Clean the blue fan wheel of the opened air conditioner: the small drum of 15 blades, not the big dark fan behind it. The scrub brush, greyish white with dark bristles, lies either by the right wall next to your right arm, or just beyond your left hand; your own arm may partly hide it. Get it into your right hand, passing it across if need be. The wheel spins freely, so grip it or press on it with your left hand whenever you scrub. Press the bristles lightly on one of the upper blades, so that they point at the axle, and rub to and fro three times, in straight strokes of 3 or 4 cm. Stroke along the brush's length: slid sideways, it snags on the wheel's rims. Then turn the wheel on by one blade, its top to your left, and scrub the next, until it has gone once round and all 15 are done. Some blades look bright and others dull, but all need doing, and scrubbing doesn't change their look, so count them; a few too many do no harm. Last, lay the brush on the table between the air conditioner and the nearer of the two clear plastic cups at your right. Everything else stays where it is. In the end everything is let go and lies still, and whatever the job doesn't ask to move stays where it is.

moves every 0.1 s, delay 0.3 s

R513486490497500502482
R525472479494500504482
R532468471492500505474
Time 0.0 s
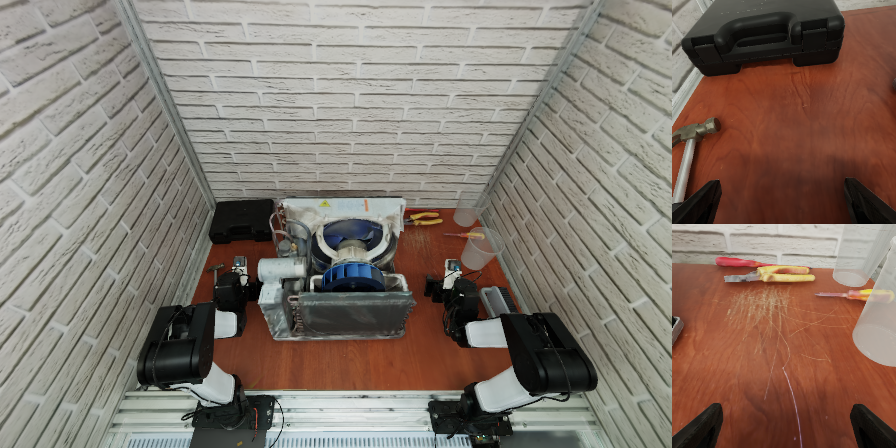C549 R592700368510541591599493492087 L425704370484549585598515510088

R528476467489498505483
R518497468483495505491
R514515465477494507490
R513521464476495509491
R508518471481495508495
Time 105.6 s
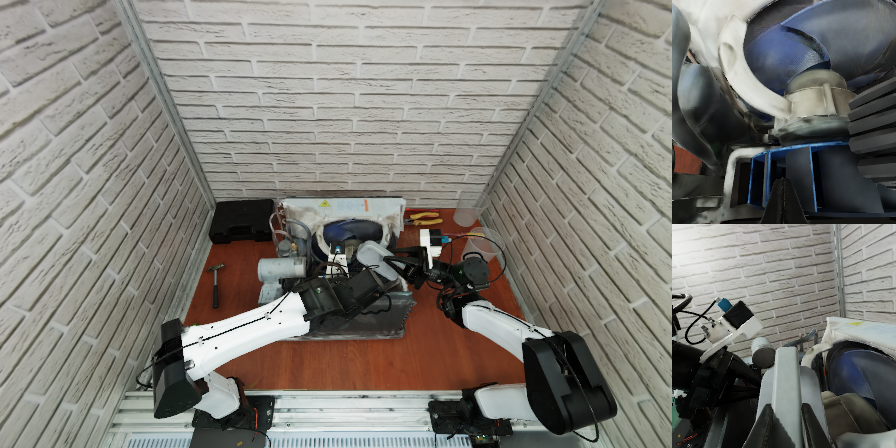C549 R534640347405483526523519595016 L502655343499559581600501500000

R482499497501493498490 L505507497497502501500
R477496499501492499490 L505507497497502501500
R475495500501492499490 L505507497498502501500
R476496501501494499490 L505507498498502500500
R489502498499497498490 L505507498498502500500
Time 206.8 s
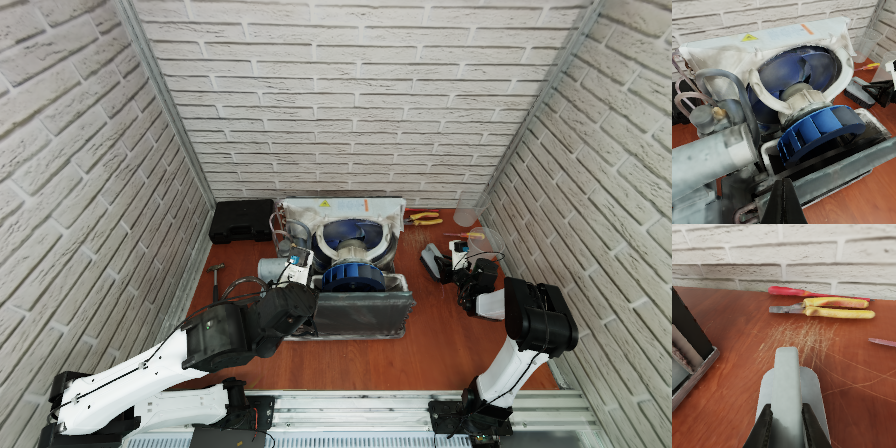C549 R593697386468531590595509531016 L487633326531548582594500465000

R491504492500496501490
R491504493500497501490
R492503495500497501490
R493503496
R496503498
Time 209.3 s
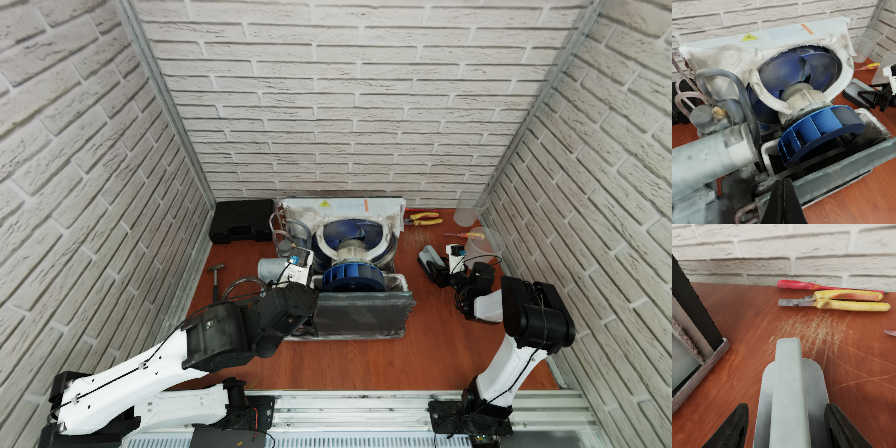C549 R590700383465532588594511534051 L487633326531548582594500465000

R507480490
R511466478
R514453469
R518447467503500498500
R516456463
R512469458496499500500
R506489467493498501500
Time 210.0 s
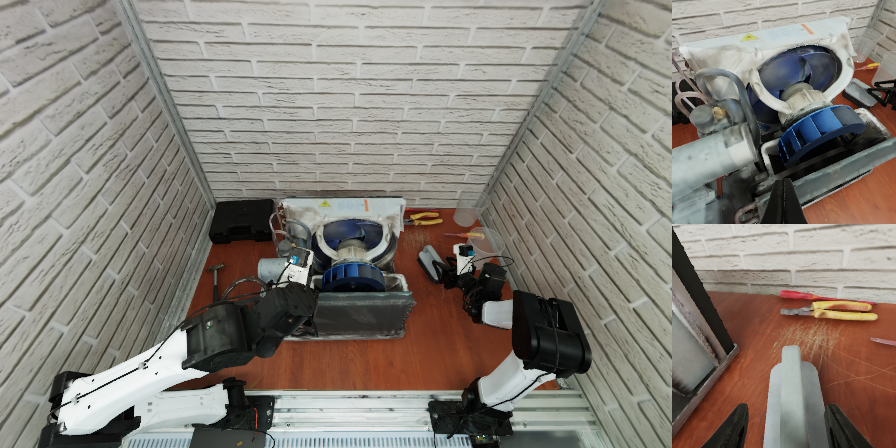C549 R594685377466527590594508533051 L487633326531548582594501465000

R501503480493498502500
R497513491493498502500
R499513495494499502500
R500508496496500500500
R501506497
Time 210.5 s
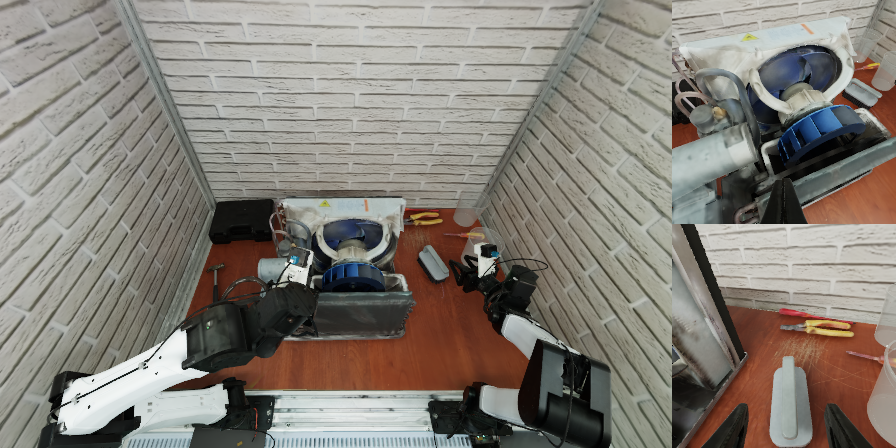C549 R597675367465527590594508534051 L487633326531548582594501465000

R501504498
R502501499
R502500500
R502499500
hold
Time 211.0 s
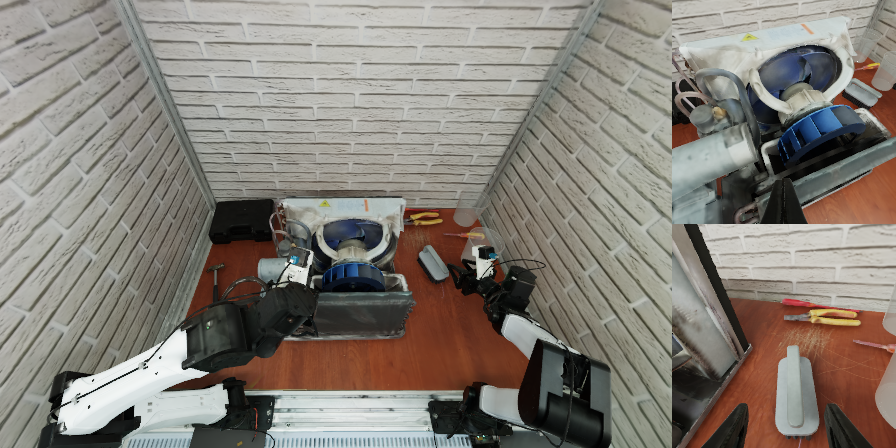C549 R596678366464531588593510534051 L487633326531548582594501465000

hold
hold
hold
hold
hold
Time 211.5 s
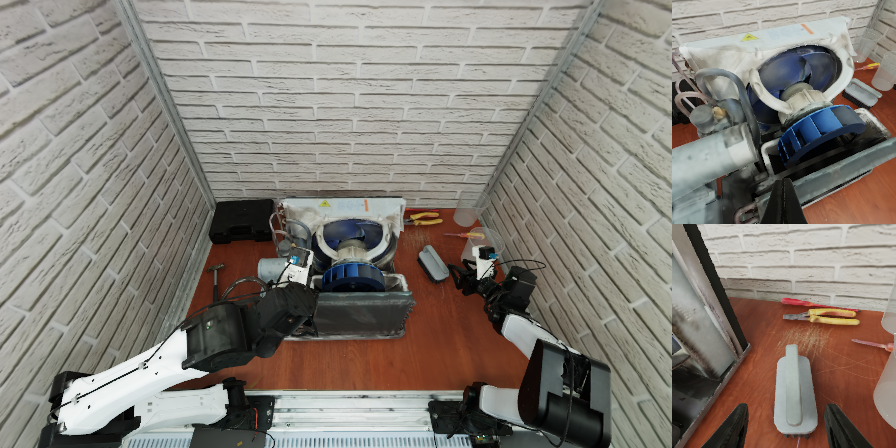C549 R597678366465531588594510534051 L487633326531548582594501465000

hold
hold
hold
hold
hold
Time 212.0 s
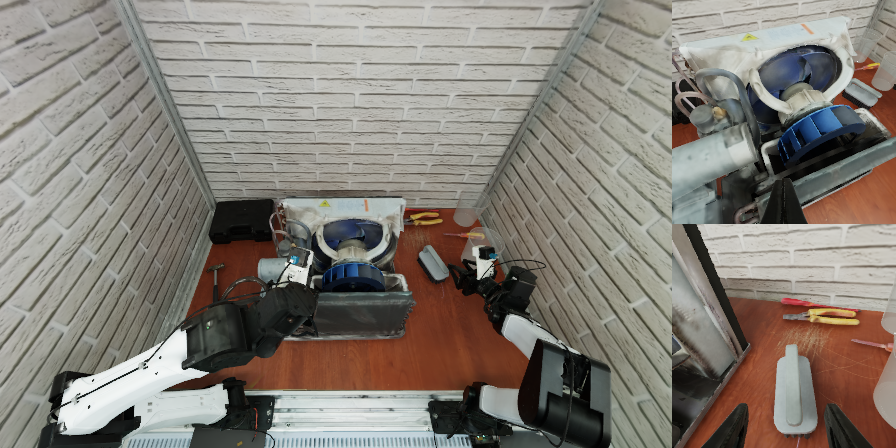C549 R597678366465531588594510534051 L487633326531548582594501465000

hold
hold
hold
hold
hold
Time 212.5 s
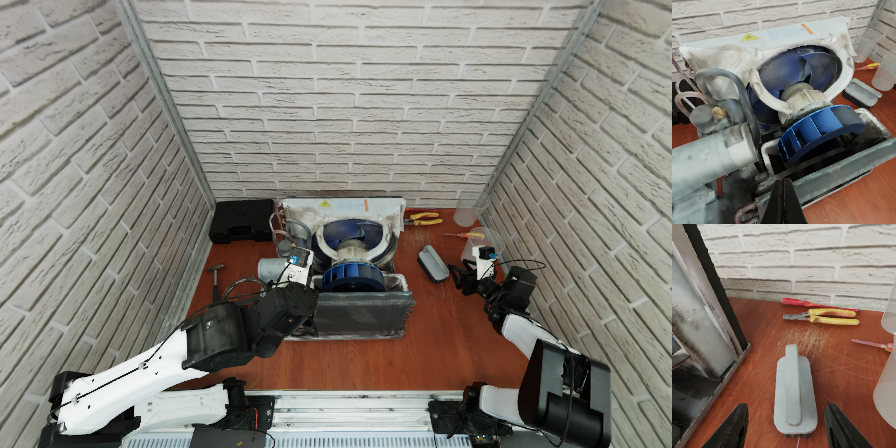C549 R597678366465531588594510534051 L487633326531548582594501465000

done
